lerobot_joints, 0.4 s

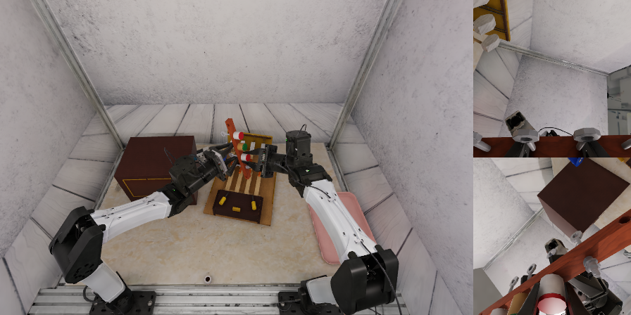R joints 13 78 74 -20 -45 115, 357 -100 339, 47 83 -31, -71 14 -69, 24. L joints -42 94 65 35 5 -109, 379 -57 344, 67 -73 10, 16 28 95, 49. Camera -129 -73 881, 67 1 -74, 0 -100 -1
{"right_j1.pos": 13.4, "right_j2.pos": 77.7, "right_j3.pos": 73.7, "right_j4.pos": -20.4, "right_j5.pos": -44.5, "right_j6.pos": 114.5, "right_grip.pos": 26, "left_j1.pos": -42.1, "left_j2.pos": 94.5, "left_j3.pos": 65.1, "left_j4.pos": 35.2, "left_j5.pos": 5.2, "left_j6.pos": -108.8, "left_grip.pos": 53}

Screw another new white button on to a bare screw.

{"right_j1.pos": 13.1, "right_j2.pos": 77.9, "right_j3.pos": 73.6, "right_j4.pos": -18.3, "right_j5.pos": -45.8, "right_j6.pos": 115.8, "right_grip.pos": 22, "left_j1.pos": -43.3, "left_j2.pos": 96.1, "left_j3.pos": 62.3, "left_j4.pos": 46.6, "left_j5.pos": 0.4, "left_j6.pos": -106.5, "left_grip.pos": 48}
